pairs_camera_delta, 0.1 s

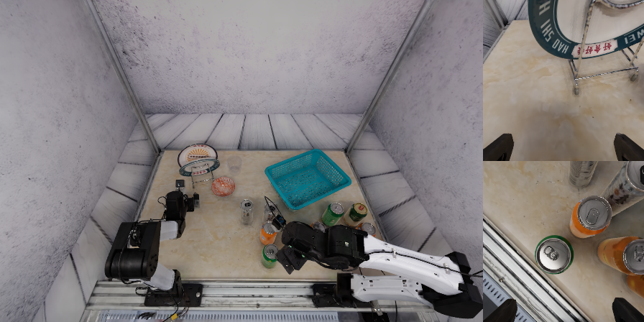R 150 290 675, -31 35 88, 74 -50 46, 82. L -265 161 951, -9 -33 94, 100 -2 9, 88. Camera 898, -1 -66 -75

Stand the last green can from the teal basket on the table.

R: position x=+1 y=+0 z=+0 rotation rx=+0.0 ry=+0.9 rz=+0.2 grip=+1 | L: rotation rx=+0.1 ry=+0.0 rz=+0.0
